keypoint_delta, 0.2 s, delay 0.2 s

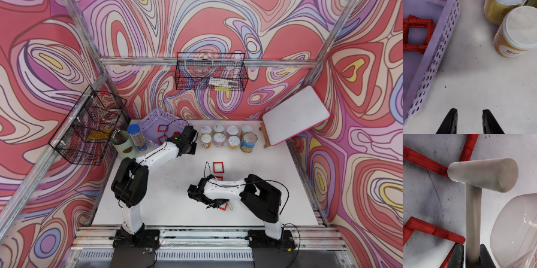R 132 857 280, 54 79 28, 75 -61 27, 12. L -67 781 533, 9 83 56, 98 2 -19, 27. Camera 896, 0 78 63, 100 -1 0

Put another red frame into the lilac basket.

R501509499508494498489510492 L526507457502493510492494507
